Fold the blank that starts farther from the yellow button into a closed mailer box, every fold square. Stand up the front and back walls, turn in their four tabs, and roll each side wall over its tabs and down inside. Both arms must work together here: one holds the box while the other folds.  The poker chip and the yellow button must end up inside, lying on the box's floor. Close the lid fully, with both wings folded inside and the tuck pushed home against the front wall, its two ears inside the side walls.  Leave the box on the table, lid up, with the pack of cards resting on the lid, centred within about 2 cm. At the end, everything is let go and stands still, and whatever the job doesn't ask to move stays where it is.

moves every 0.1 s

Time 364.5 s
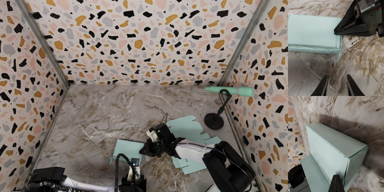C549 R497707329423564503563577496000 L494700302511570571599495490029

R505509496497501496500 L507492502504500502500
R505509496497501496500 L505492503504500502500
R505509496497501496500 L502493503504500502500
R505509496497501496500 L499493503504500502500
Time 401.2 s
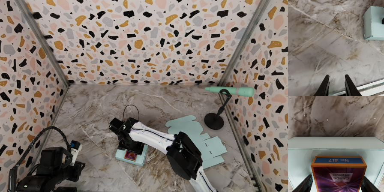C549 R486707331500600500596500474077 L430689309520585549597491477024

R501495499
R501493497
R501493497
R508481493498499498500
R515469489496499495500
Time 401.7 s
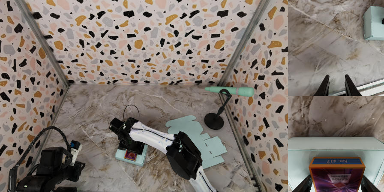C549 R487706330501600498596498473077 L430689309520585549597491477024

R516458494501493499500
R516452500506487505500
R528459499508483506500
R539469497508481504500
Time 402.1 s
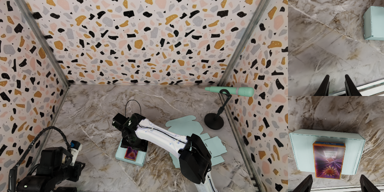C549 R493694329498600503599503483077 L430689309520585549597491477024

R537482496506483502500
R534491496505483501500
R529495496505484501500
R528496495504486501500
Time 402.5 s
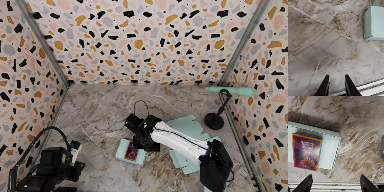C549 R506691326498600506600502497077 L430689309520585549597491477024

R522494496504488502500
R517494498504490502500
R511496499503492502500
R509498499502495502500
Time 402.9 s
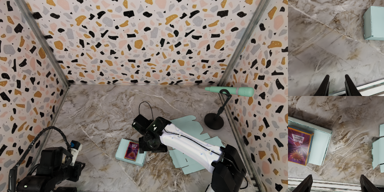C549 R512689325497600508600503505077 L430689309520585549597491477024

R508499498502497501500
R508499497
R508498497501499501500
R508498497
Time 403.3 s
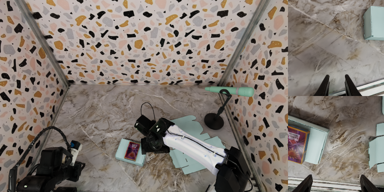C549 R514689324497600508600503506077 L430689309520585549597491477024

R509499497501500502500
R507499497
R504499498
hold
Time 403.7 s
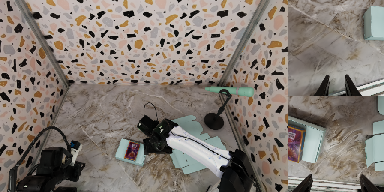C549 R517689323496600509600503505077 L430689309520585549597491477024

hold
hold
hold
hold
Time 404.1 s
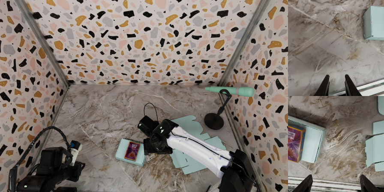C549 R517689323496600509600504506077 L430689309520585549597491477024

hold
hold
hold
hold
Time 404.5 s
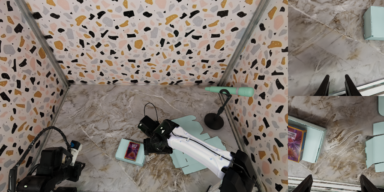C549 R517689323495599510600504506077 L430689309520585549597491477024

hold
hold
hold
hold
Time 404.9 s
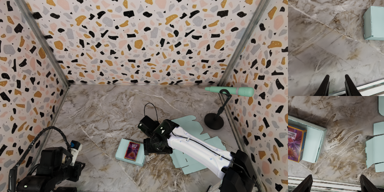C549 R517689323495599510600504506077 L430689309520585549597491477024

done
